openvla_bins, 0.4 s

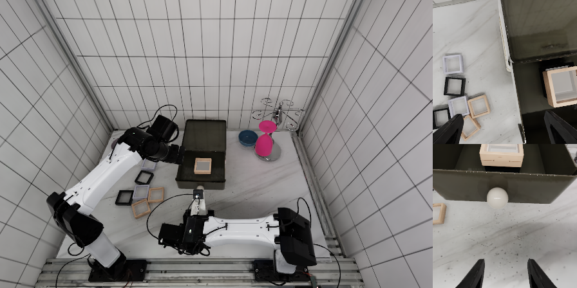R -54 248 746, 4 -16 99, 100 -1 -4, 50. L -181 45 794, 8 20 98, 98 14 -11, 91. Camera 902, 0 -65 -76

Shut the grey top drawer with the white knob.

124 105 140 111 130 135 139 99 136 153 120 128 132 254
